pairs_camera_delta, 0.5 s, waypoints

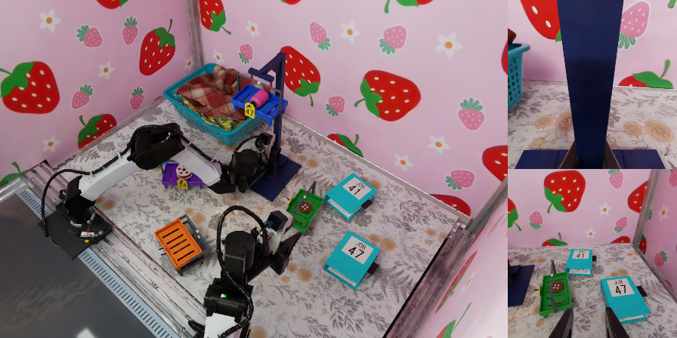R 87 147 924, 71 -41 57, 69 54 -48, 29. L 72 -62 1324, 59 -54 60, 81 44 -39, 18. Camera 1025, -1 -65 -76

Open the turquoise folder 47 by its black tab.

R: position x=+0 y=+0 z=+0 rotation rx=+0.0 ry=-0.1 rz=+0.0 grip=+1 | L: position x=+8 y=+23 z=-22 rotation rx=-0.2 ry=+2.8 rz=+4.3 grip=-18
